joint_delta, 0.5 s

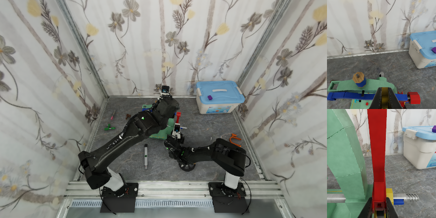R joints 63 106 48 37 69 21, 319 -26 146, 98 -14 -13, -14 -99 -1, 18. L joints -53 87 100 -45 -40 -22, 323 47 390, 91 -14 -40, -16 -99 0, 10. Camera -126 60 897, 63 0 -78, 0 -100 0

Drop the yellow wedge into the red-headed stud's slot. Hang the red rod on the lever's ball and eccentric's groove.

R497500496507495496486 L500500500500500500490
